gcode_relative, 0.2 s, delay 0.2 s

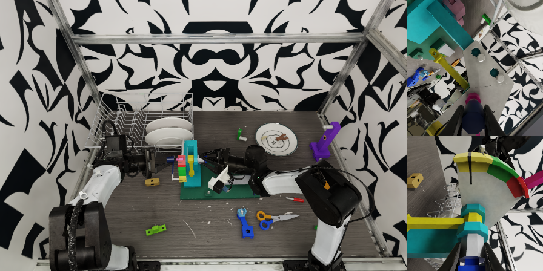R 328 63 192, 22 98 0, 2 -1 100, 26. L 324 184 194, 33 -89 -30, 74 5 67, 21. Camera -125 73 887, 63 -2 -78, -1 -100 1

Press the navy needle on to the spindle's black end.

T1 G91 G1 X-0.1 Y0.1 Z0.1 A0.0 B0.0 C0.0 S11.2
T2 G91 G1 X0.7 Y-2.7 Z-0.2 A0.0 B-0.1 C-0.1 S7.6
